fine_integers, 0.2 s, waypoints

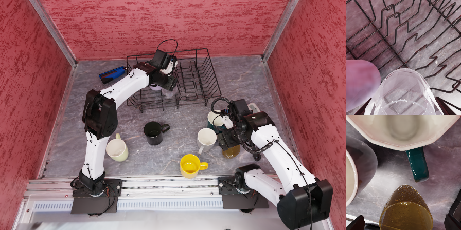R 160 -259 108, 17 6 -98, 35 -94 0, 90. L 468 -4 126, 47 -30 -83, -54 -84 0, 68. Camera -159 -29 889, 50 1 -87, -2 -100 -2
15994,-25947,10817,-30473,-5461,-2739,8983,46783,-388,12550,27445,-8056,8380,6790

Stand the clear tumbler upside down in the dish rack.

15995,-25938,10822,-30473,-5461,-2742,8872,45630,-173,9850,27769,-8386,7292,2756
